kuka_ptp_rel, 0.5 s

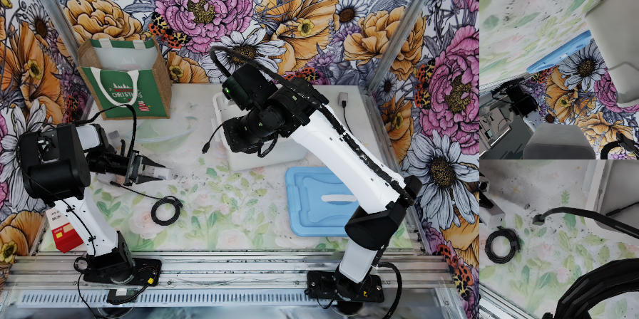R joints 51 103 122 -79 2 21, 253 16 303, 34 37 -86, 53 -84 -15, 16. L joints 21 107 60 -80 64 -18, 257 238 116, 6 -94 -34, 85 -13 51, 34. Camera -162 -7 844, 55 2 -83, 6 -100 2

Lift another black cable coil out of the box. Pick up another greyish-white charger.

R: PTP_REL {A1 7.56, A2 0.62, A3 -6.85, A4 2.85, A5 -1.21, A6 17.77}
R: GRIP(0.0)
L: PTP_REL {A1 0.00, A2 -0.05, A3 0.00, A4 0.00, A5 -0.20, A6 0.00}
L: GRIP(0.0)
